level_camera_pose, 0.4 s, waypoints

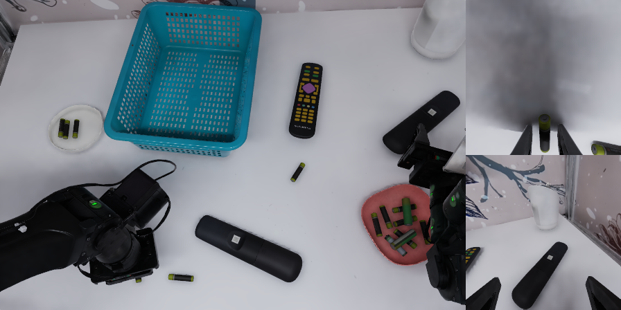R 339 597 344, 26 16 95, 96 10 -28, 87. L -193 711 161, 0 100 -2, 97 0 25, 23. Camera 724, -3 88 47, 100 3 0
R585649336526516595596510472087 L452678290500600498597500525023

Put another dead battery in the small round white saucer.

L452678291500600498597501526000
